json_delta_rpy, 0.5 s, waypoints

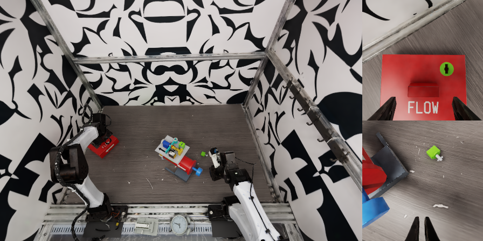R 189 -238 95, 45 28 -85, 34 -93 -12, 6. L 388 424 87, 27 42 -87, 85 -53 0, 71. Camera -133 -87 921, 62 1 -78, 0 -100 -2

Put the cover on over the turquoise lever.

{"right": {"position": {"x": 100.0, "y": -0.4, "z": 10.0}, "rotation": {"roll": -15.9, "pitch": 19.6, "yaw": 19.9}, "grip": 0.37}, "left": {"position": {"x": 6.0, "y": 10.0, "z": -26.0}, "rotation": {"roll": 0.2, "pitch": 0.3, "yaw": -0.3}, "grip": 0.80}}
